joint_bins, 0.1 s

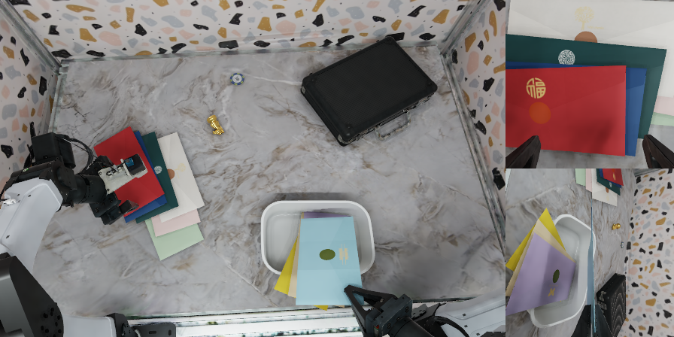R joints 116 46 48 -75 54 -9, 68 -129 215, 66 51 -56, 56 18 81, 1. L joints 13 94 58 -41 24 75, 324 316 66, 27 -35 -90, -89 -46 -9, 85. Camera 51 38 828, 38 -2 -93, -5 -100 0

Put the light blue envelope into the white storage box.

127 126 125 131 127 126 0 128 128 128 128 128 128 255
